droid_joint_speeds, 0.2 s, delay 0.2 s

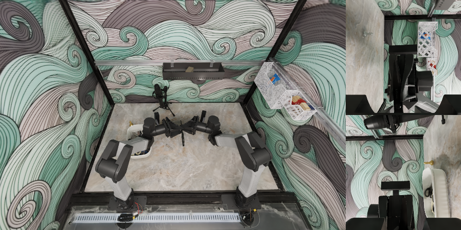R joints 22 109 54 52 -48 91, 360 8 187, 34 94 -2, -4 -1 -100, 12. L joints -21 100 49 45 49 -85, 333 9 198, 34 -94 -6, 1 -6 100, 35. Camera -124 62 878, 65 -1 -76, -1 -100 0

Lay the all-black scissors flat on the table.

[-0.05, -0.07, -0.09, 0.03, -0.07, 0.00, 1.00, 0.23, -0.30, -0.24, -0.26, 0.21, 0.16, 0.54]
